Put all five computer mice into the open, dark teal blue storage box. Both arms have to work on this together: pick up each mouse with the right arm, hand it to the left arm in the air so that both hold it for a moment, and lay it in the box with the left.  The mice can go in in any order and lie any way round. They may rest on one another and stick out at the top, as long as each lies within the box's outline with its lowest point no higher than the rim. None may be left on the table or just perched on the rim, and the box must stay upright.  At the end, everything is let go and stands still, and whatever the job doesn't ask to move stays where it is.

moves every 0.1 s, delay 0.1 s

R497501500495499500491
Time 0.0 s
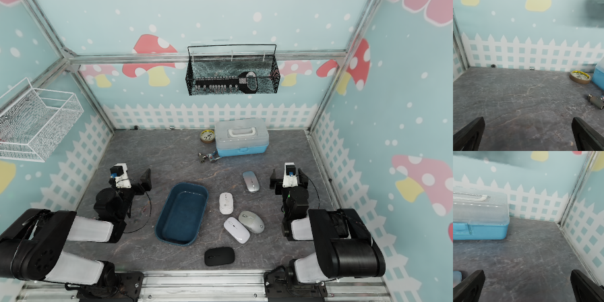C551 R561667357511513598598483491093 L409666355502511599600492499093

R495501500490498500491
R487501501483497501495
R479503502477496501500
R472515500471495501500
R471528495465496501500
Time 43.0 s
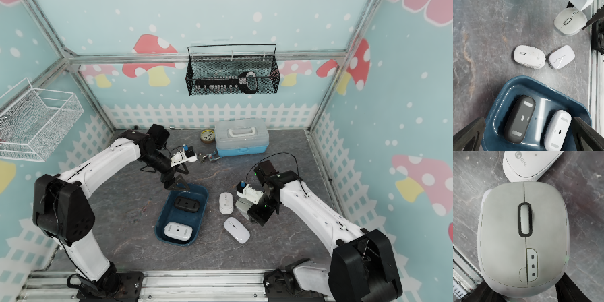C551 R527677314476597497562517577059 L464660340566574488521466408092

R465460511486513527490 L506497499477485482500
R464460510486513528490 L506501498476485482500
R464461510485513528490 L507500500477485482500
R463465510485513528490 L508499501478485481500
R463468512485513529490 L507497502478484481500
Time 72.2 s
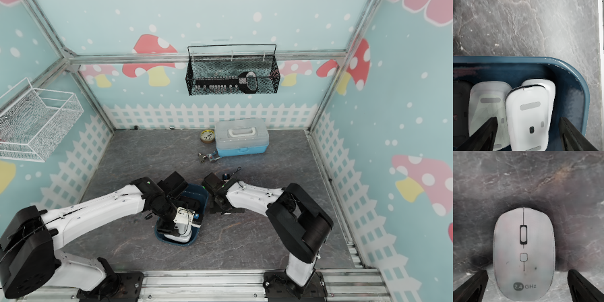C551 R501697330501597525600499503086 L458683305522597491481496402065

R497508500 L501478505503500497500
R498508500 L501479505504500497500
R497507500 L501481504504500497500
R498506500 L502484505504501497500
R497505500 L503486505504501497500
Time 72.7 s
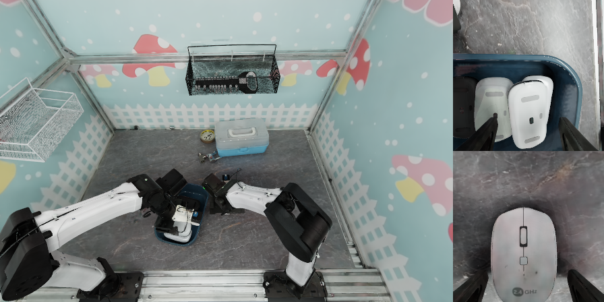C551 R501698330501597525600499503086 L458680305522597491481495402065

R498505500 L503487506504501497500
R498504500 L504487506504500497500
R498504500 L504487506504500497500
R498504500 L503488506504500497500
R499502500 L501493503
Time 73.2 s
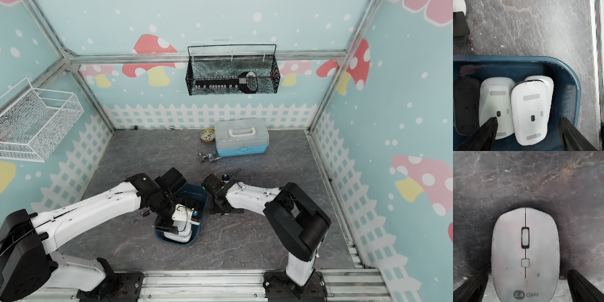C551 R500699330500597525600499504086 L458678306524597493480497402065

L500498501
hold
hold
hold
hold
R500499501501501500460 L500499502496497498528
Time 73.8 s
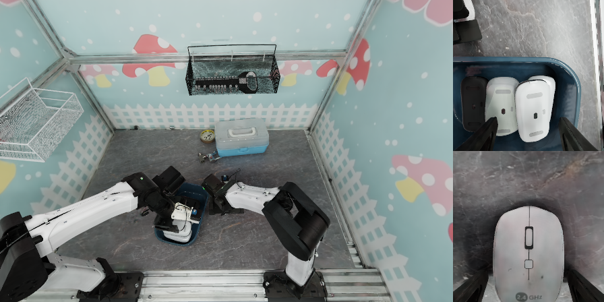C551 R500699330499597524600499505086 L459676307525597494481499402065

R500500500501501500460 L501496503493494496528
R500500501501501500460 L502490507489489492515
R500500501501501500460 L504486508485486489500
R501500501500501500460 L505483510481484487500
R501500501500501500460 L507482510479484486500
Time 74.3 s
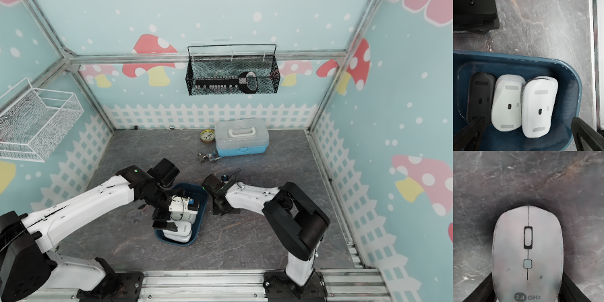C551 R500699330499597524600500505059 L458672311534594491491494401092

R500491501 L508481510478484485500
R500482500 L509481508478484485500
R499467501500500504490 L508482507478484485500
R496453503501500508490 L508483506479485486500
R494449505502500511490 L508488504482488488500
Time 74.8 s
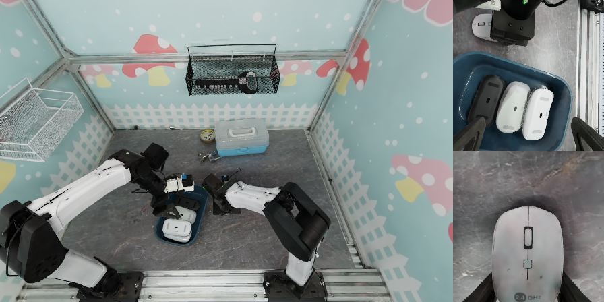C551 R500697329500597523600499505059 L459664318553583482509474404092

R491445506502500517490 L508489506481487488500
R489447505500500520490 L508490509481486487500
R491458503499499517490 L507493508484489489500
R486459504500498520490 L508495509483488488500
R483459505500497524490 L509495511482486486500
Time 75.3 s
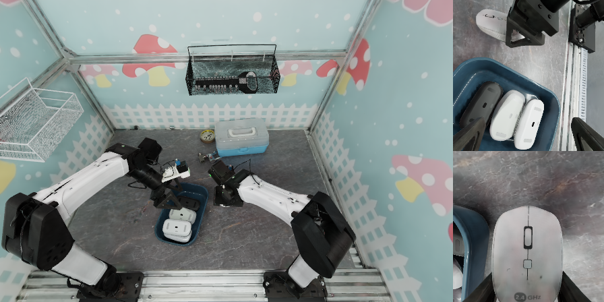C551 R499682331483596523599517502059 L460660322566572479519456412092

R480455506501498528490 L508496516480484485500
R478451509502498531490 L508498519479482483500
R475451509503497532490 L509500519479482483500
R475454508502497532490 L509501518478482482500
R475459507502497533490 L508502518478483482500
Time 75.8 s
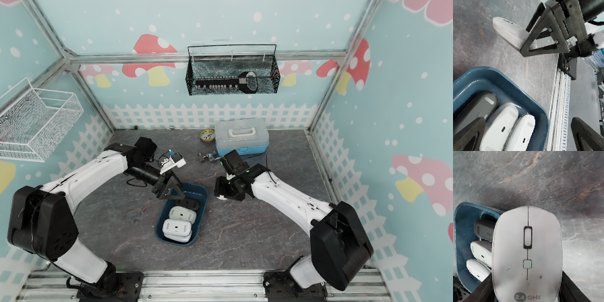C551 R495670333457588522590544500059 L461658328581556482527437427092

R476463506502498533490 L508502520478483482500
R476467506503498534490 L507502521478482482500
R474467508504498535490 L507501521478482482500
R474468510505498536490 L507499522479482482500
R474467512506498536490 L506494524482483482500
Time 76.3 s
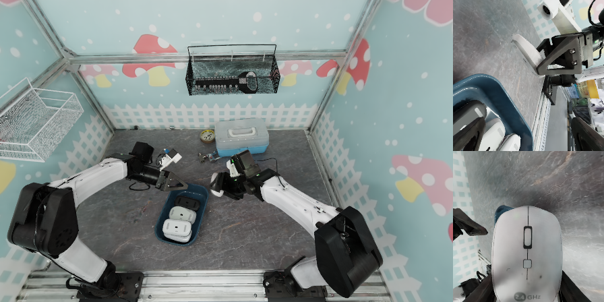C551 R490667335432570521571570495059 L462660335593536491529416454092

R474466512507498536490 L506488526484483481500
R475465513508497537490 L505484527486483481500
R475467514507497536490 L505482527487483481500
R477469514507497536490 L504480528488482481500
R479467512508498535490 L504481527488482481500
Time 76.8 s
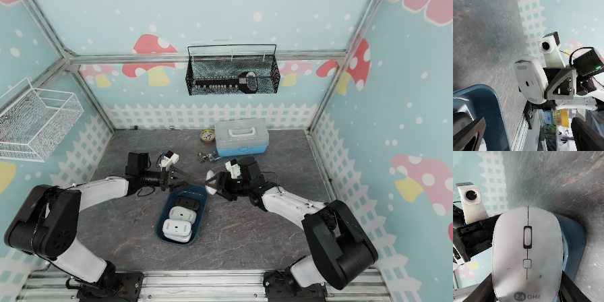C551 R483667337412543522542590492059 L464662342598519506520404482092

R481463511509498535490 L503487527486481482500
R485460509511498532490 L502491523487482484500
R487459507512497528490 L501489520490484486500
R490460503512497521490 L503488513495489490500
R492464501511497516490 L505492509498493493500
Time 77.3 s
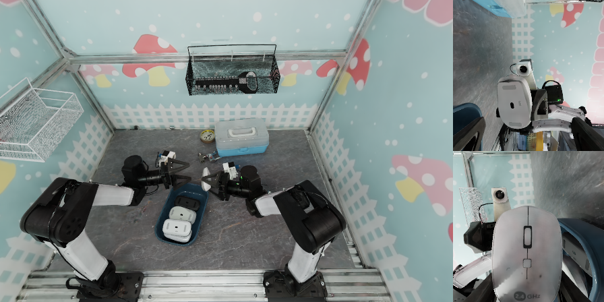C551 R478666342404515525512599489059 L464659350597506524505400501092

R494470499510497511490 L510498505499495496500
R493477498508497507490 L514502503499497497500
R492482497507497505490 L518504502500498498500
R491484497507497504490 L518503503501498499500
R491485498507497504490 L516501505502497499500
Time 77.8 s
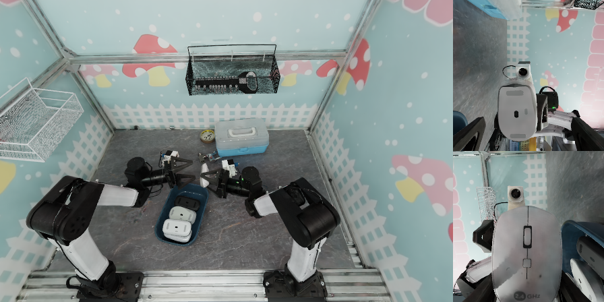C551 R477661342403506526504600493059 L468658350597503526502400505092

R492485499507498504490 L514499506502497499500
R492485500507498504490 L512500506502497499500
R492483501507498504490 L511502506501497499500
R493483501507498504490 L511503505501497499500
R493483502507499504490 L511503505501497499500
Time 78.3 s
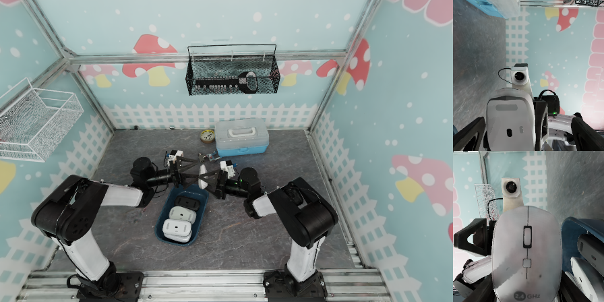C551 R476662341403506524504600492059 L473657351597502526502400504092

R493483502507499504490 L509502505
R493483502507499504490 L506502505
R493483502507499504490 L505501504
R493483502507498503490 L504501504
R495485502506499503490 L504501503
